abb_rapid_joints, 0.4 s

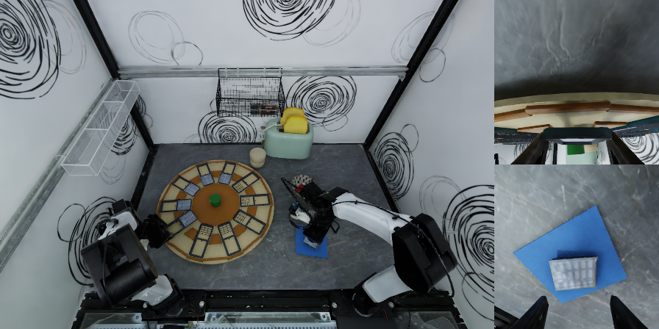R joints 30 89 55 -56 1 -24, 223 -185 68, 2 -3 -100, 80 -60 3, 62. L joints 33 84 41 -42 29 -95, 238 373 54, 35 -35 -87, 76 65 5, 54. Camera -123 66 885, 64 0 -77, 0 -100 0
T_ROB_R: MoveAbsJ [30.1,88.7,54.8,-56.2,1.0,-23.8], vmax, fine, tool0;
T_ROB_R: g_MoveTo 62.5;
T_ROB_L: MoveAbsJ [33.4,84.0,41.0,-42.1,29.2,-95.4], vmax, fine, tool0;
T_ROB_L: g_MoveTo 53.6;

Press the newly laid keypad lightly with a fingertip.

T_ROB_R: MoveAbsJ [29.6,90.2,52.0,-52.2,-0.8,-27.6], vmax, fine, tool0;
T_ROB_R: g_MoveTo 62.8;
T_ROB_L: MoveAbsJ [33.5,84.4,40.6,-41.9,28.9,-95.3], vmax, fine, tool0;
T_ROB_L: g_MoveTo 42.5;
